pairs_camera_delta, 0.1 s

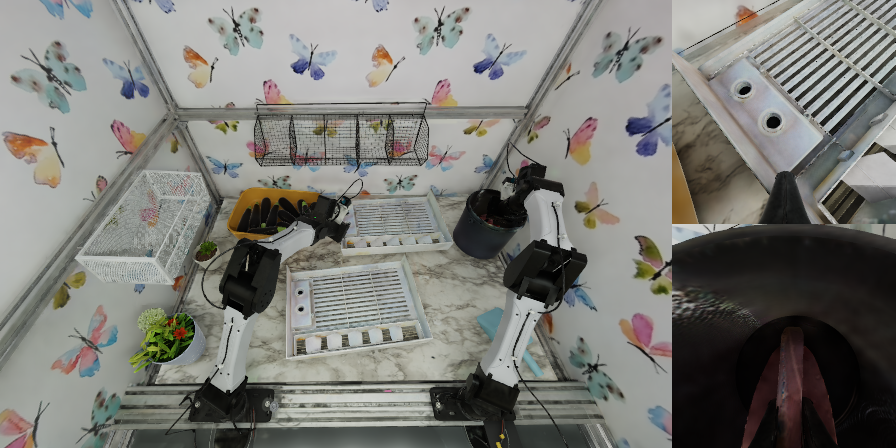R 544 -26 882, 5 24 97, 95 29 -12, 17. L 21 14 933, 44 2 90, 79 47 -39, 0. Camera 802, 0 -63 -77

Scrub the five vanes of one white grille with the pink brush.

R: position x=-6 y=-20 z=-38 rotation rx=+2.5 ry=+3.9 rz=-1.1 grip=-17 | L: position x=-1 y=+7 z=+3 rotation rx=-1.5 ry=-0.5 rz=+0.4
